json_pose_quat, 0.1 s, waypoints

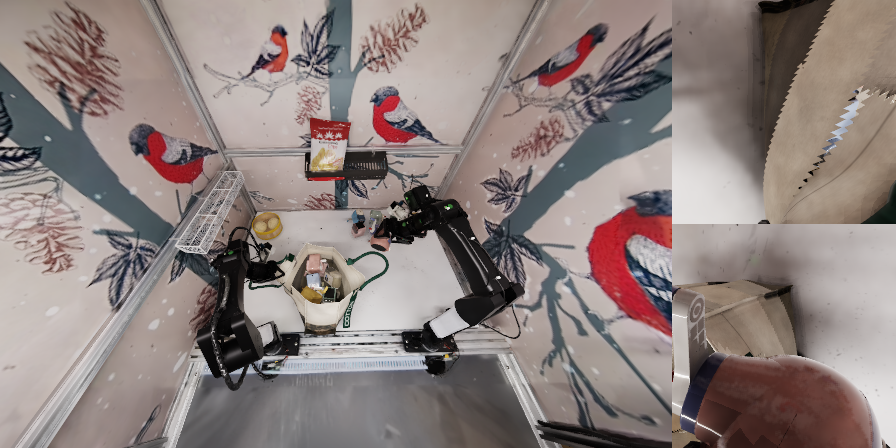R 290 -124 318, 20 56 -81, 10 -83 -55, 74. L 221 281 174, 26 -53 -81, -5 -84 54, 10. Camera -120 59 884, 65 -1 -76, -2 -100 0
{"right": {"position": [0.290, -0.124, 0.318], "rotation": [0.291, -0.950, -0.020, -0.112], "gripper": 0.074}, "left": {"position": [0.221, 0.281, 0.174], "rotation": [0.281, 0.951, 0.011, 0.131], "gripper": 0.010}}

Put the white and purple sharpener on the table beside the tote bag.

{"right": {"position": [0.323, -0.202, 0.311], "rotation": [0.256, -0.937, 0.001, -0.238], "gripper": 0.034}, "left": {"position": [0.220, 0.281, 0.174], "rotation": [0.282, 0.950, 0.010, 0.131], "gripper": 0.005}}
